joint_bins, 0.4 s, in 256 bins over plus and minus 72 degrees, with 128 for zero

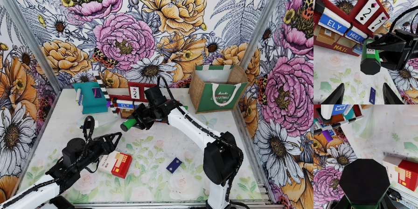R joints 34 106 92 -36 -32 78, 344 47 208, 15 76 -63, -44 -52 -73, 38. L joints -33 52 23 16 6 -44, 270 110 206, 76 -62 -21, -33 -64 70, 59. Camera -135 -58 885, 65 -1 -76, -1 -100 1

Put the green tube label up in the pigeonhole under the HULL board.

128 128 128 128 128 128 72 128 128 128 128 128 129 157
